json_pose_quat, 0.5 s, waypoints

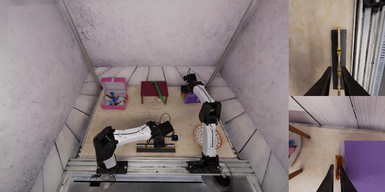R 601 -277 118, 57 5 -82, 9 -100 0, 13. L 130 -26 100, 3 -27 -96, -100 0 -3, 23. Camera -139 71 902, 65 2 -76, 0 -100 -2
{"right": {"position": [0.601, -0.277, 0.118], "rotation": [0.012, -0.953, -0.041, -0.300], "gripper": 0.013}, "left": {"position": [0.130, -0.026, 0.100], "rotation": [0.085, 0.699, -0.703, 0.105], "gripper": 0.023}}

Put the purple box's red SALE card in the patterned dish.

{"right": {"position": [0.603, -0.278, 0.122], "rotation": [0.013, -0.951, -0.042, -0.305]}, "left": {"position": [0.125, -0.024, 0.089], "rotation": [0.088, 0.699, -0.703, 0.096], "gripper": 0.022}}
